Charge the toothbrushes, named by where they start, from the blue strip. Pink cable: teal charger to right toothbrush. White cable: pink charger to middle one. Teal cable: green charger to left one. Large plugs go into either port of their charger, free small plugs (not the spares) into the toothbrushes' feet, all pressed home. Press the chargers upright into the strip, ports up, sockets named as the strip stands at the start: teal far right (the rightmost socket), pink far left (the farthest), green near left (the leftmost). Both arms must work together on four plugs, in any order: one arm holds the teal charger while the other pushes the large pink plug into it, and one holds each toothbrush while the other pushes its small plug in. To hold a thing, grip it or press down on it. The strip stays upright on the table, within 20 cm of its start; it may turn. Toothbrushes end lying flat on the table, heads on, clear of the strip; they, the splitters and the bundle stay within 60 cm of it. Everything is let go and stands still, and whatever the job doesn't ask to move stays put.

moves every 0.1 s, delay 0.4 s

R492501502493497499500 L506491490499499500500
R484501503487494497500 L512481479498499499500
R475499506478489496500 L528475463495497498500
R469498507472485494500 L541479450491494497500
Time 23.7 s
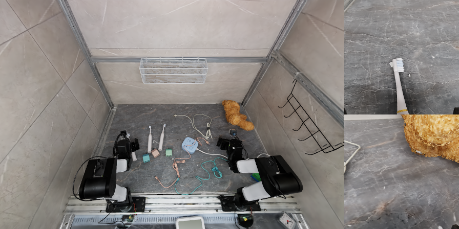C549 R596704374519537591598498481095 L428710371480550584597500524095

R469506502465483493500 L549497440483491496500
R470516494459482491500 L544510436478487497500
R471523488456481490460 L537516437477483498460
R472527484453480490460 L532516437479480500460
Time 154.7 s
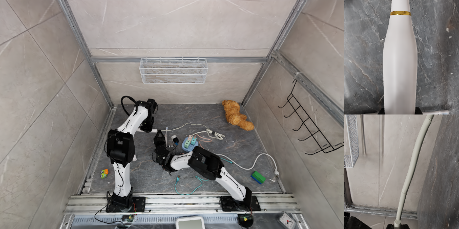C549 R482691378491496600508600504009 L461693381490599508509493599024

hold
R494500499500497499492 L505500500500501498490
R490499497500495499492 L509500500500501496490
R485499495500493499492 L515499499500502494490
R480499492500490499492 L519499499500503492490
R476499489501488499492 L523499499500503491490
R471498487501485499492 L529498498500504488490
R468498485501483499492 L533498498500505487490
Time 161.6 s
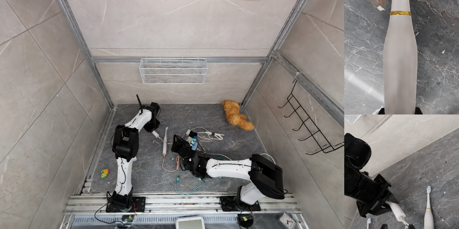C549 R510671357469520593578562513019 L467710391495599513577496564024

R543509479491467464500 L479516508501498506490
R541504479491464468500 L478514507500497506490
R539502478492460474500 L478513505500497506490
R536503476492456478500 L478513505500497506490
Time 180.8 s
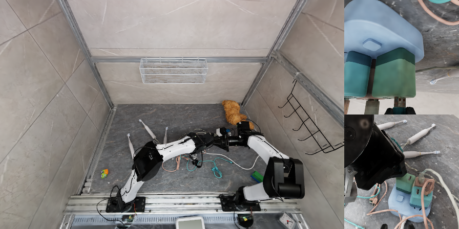C549 R558682354409538519521500598018 L525699361485578561404502473013

L500503500
L500503500
L500503500
L500503500
L500503500
L500503500
L500503500
L500503500
L500503500
L500503500
L500503500
L500503500
L500502500
L500503499
L500502499
L500502499
L500502499
L500502499
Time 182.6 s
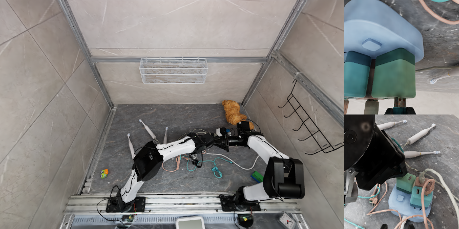C549 R558682354409538519521500598018 L525699361484578561404502473013

L499508497497500501490
L499513495496500502490
L497518492494501503490
L497524489491501503490
L495529486489501503490
L494534483486501504490
L493538481484501505490
L492540479483501506490
L491540478482501506490
L491540478482501506490
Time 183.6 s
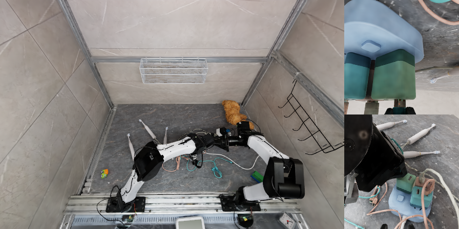C549 R558682354409538519521500598018 L525699361484577562404501473013

L490542476481501506490
L490545475480501507490
L489548473479501507490
L488550472478501508490
L488551471478502508490
L488551471478502508490
L488551471478501508490
L488551471478501508490
L488551471478501508490
L488551471478502508490
L488551471478502508490
L488551471478501508490
L488551471478501508490
L491537479483501505490
L495524487489501503490
L498510494495500501490
L501496501500499498490
L501497501
L501498501
L501499500499500498514
L501499500499500498512
L501499500499500498510
L501496500
L501495501
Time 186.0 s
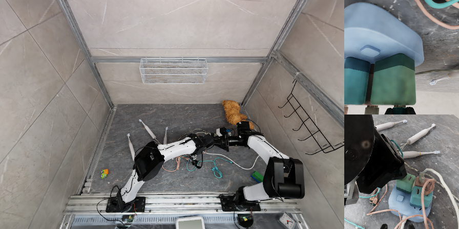C549 R558682354409538519521500598018 L525700361484577561404501474013

L500495501
R507504498498501493500 L503490492
R514508495495502486500 L505485483
R523513492492504475500 L507481475
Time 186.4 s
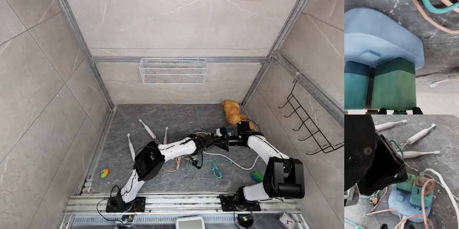C549 R558682354409538519521500598018 L525701361484578561404500474024

R529515489490505468500 L507476470
R533518485487506463500 L508460474
R535518483486506460500 L505447481502499497500
R537518482485507458500 L498436491503488491500
R537519482485507458500 L492434495502478486500
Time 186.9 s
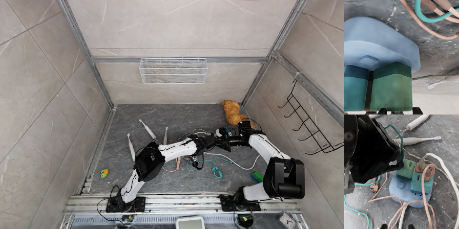C549 R562684353416550519524502597018 L526701358483579559404499473024

R538519481484508458500 L485442497501470483500
R541518481485508457500 L479457497500466482500
R542518482485509457500 L472479500498463485526
R543519483485509457500 L470489501497462485526
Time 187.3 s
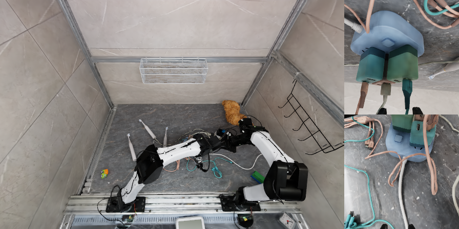C549 R571690350441579515530504595018 L530689353486579560405505470024

R544523484485509456500 L470491501498461484514
R544524485486509456500 L471489500500461482500
R537522489490508464500 L470489500501461481500
R530521490492506473500 L470490500503461480500
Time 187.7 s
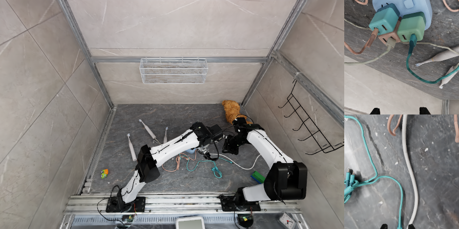C549 R579695346472596506536504593018 L528673354487580558419525447036

R521513492496504483500 L468489499504461479500
R513506496498502489500 L466486498505461478500
R507501499500501493500 L465484498507461477500
R504500499500500495500 L466486499509460476500
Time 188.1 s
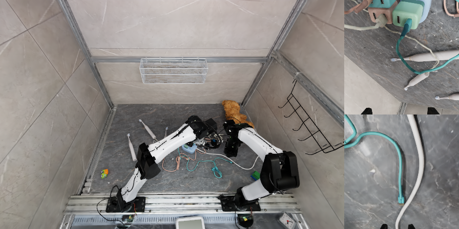C549 R590704341512599491544503590018 L519672356479585549454535419050

R503500498499499496500 L466491498509460477500
R503500498499499496500 L467494499509460477500
R503501497499499497500 L466497499510460477500
R502501497 L465499499510460478500
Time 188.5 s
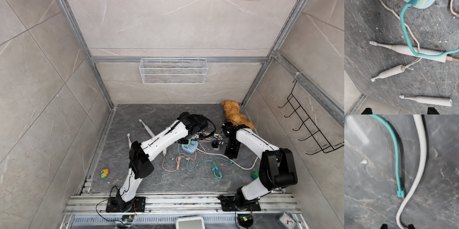C549 R593706340520597489547500588018 L508673356475588541494541409050

R501501497 L464501498511460478500
L464501498512460478500
L462504497512460479500
L462506497512460479500
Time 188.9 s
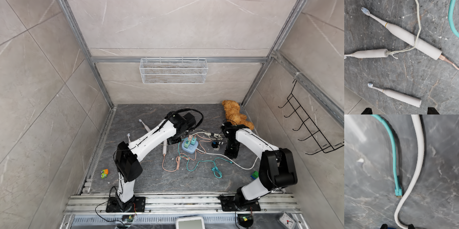C549 R593706340523597489546499589018 L495674355475590535536542417050

L460509497512460479500
L459511496512461480500
L458513496512461481500
L459514496513461481500
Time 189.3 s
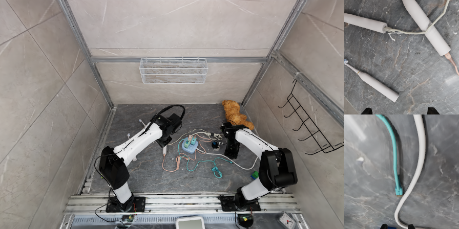C549 R594707340524596489546499589018 L481679353477592531572538441050

L458517495513461482500
L457520495513462482500
L457522495513462483500
L458523496513463483500
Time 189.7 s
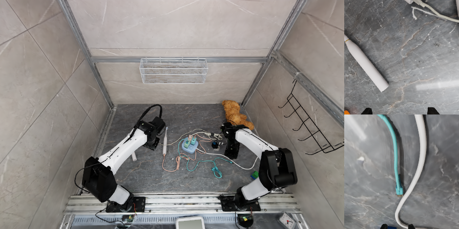C549 R594707340524596489546499589018 L465685349479594527594527478050

L469520499511473487500
L480516503510483491500
L493506508509492495500
L499499509508497498500
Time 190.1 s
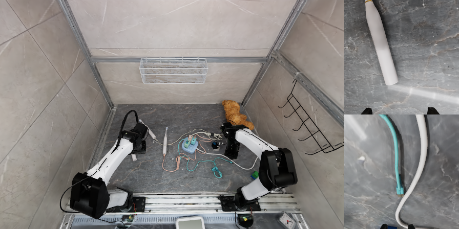C549 R594707340524596488546499589018 L448695344483595525597513520050

L500494509507498499500
L500493507506499500500
L499494505505499500500
L499494504504499501500
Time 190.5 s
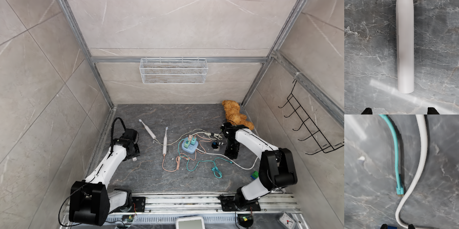C549 R594707340524596488546499589018 L441702342486596526592503539050

L499495503504499501500
L498498501
L498499501
hold
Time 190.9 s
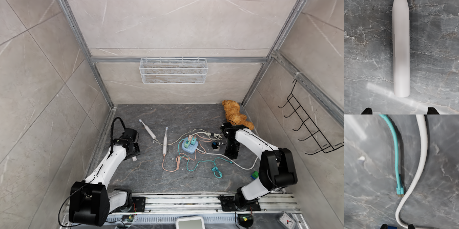C549 R594707340524596488546499589018 L441701344487595528592501539050

hold
hold
hold
hold
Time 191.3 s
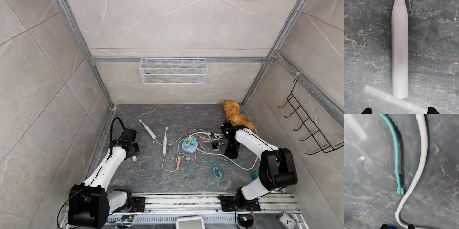C549 R594707340524596488546499589018 L441700344487594531592499540050

hold
hold
R499511501500497500500 L497512508495500498500
R498522502500494500500 L494524517491499496500
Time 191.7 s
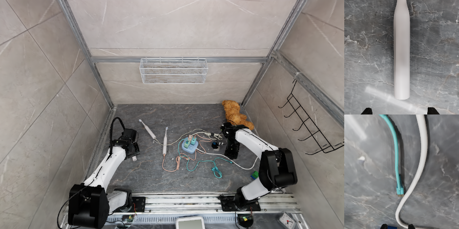C549 R594707340524596488546499589018 L440700344486594531592500540050

R497522503500494500500 L494523517491500496500
R496524508502492501500 L496522523493501494500
R495525513504491501500 L497519528494502492500
R496521512504492501500 L498515526495502493500
R497517511504494501500 L500517518497503495500
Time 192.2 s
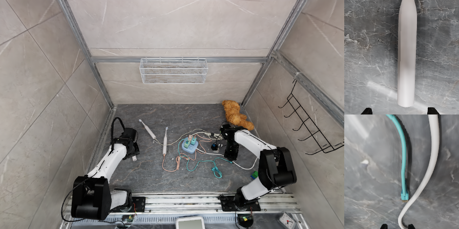C549 R594709338524596487545501589018 L439704345485595526591503542050

R499513512505497501500 L503515511500503496500
R500508510505498500500 L503517509501503497500
R500505508503498500500 L502523506500502497500
R500502507503499500500 L501519502499502497500
